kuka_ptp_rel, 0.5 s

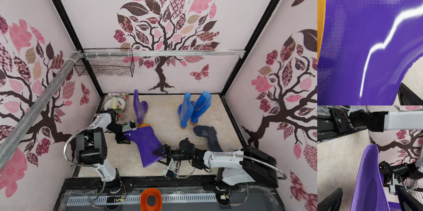R joints 61 78 26 35 -25 -90, 117 61 146, 4 96 -28, 15 27 95, 85. L joints 6 99 67 -69 32 89, 266 250 85, -10 -54 -83, -97 -14 20, 83. Camera -123 60 882, 64 -1 -77, -2 -100 0

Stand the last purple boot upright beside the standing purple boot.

R: PTP_REL {A1 0.04, A2 -0.05, A3 0.04, A4 0.26, A5 0.11, A6 0.07}
R: GRIP(81.3)
L: GRIP(41.7)
